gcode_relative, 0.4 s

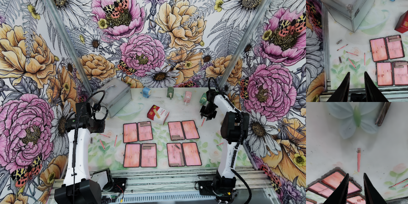R 431 -312 55, 1 1 -100, -48 -88 -2, 31. L 250 361 205, 47 1 -88, 0 -100 -1, 31. Camera -130 66 885, 64 0 -76, 3 -100 2

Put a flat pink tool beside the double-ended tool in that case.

T1 G91 G1 X0.0 Y-0.3 Z-0.7 A0.0 B0.1 C0.0 S31.3
T2 G91 G1 X0.0 Y0.0 Z0.0 A0.0 B0.0 C0.0 S29.5
